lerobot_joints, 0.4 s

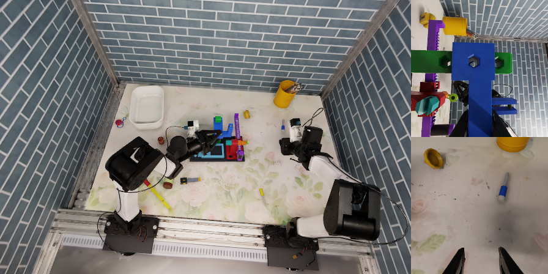R joints -4 85 42 -4 -11 -10, 383 -306 91, 68 13 -72, 17 -99 -2, 39. L joints -34 110 35 79 22 -95, 347 -2 168, 56 -83 6, 2 9 100, 24. Camera -107 35 911, 51 2 -86, 7 -100 2
{"right_j1.pos": -4.5, "right_j2.pos": 85.4, "right_j3.pos": 42.3, "right_j4.pos": -3.7, "right_j5.pos": -10.9, "right_j6.pos": -9.7, "right_grip.pos": 42, "left_j1.pos": -33.9, "left_j2.pos": 109.8, "left_j3.pos": 35.0, "left_j4.pos": 78.9, "left_j5.pos": 22.4, "left_j6.pos": -95.2, "left_grip.pos": 26}

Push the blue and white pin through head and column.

{"right_j1.pos": -2.2, "right_j2.pos": 97.3, "right_j3.pos": 48.2, "right_j4.pos": 5.3, "right_j5.pos": -0.5, "right_j6.pos": 0.1, "right_grip.pos": 41, "left_j1.pos": -34.3, "left_j2.pos": 109.8, "left_j3.pos": 35.0, "left_j4.pos": 78.7, "left_j5.pos": 22.0, "left_j6.pos": -95.1, "left_grip.pos": 26}
